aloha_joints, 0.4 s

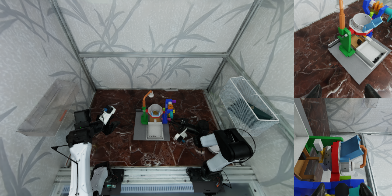R joints 8 93 17 77 -59 -90, 288 -120 160, 41 91 0, -1 0 100, 46. L joints 15 51 60 -57 45 38, 237 241 279, 63 -56 -54, -67 -74 -1, 54. Camera -111 61 894, 64 -1 -77, -1 -100 0
[0.258, 0.894, 1.055, -0.999, 0.778, 0.666, 0.58, 0.132, 1.623, 0.302, 1.347, -1.023, -1.563, 0.49]

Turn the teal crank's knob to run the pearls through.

[0.258, 0.894, 1.055, -0.999, 0.778, 0.666, 0.59, 0.144, 1.649, 0.306, 1.359, -1.003, -1.562, 0.49]
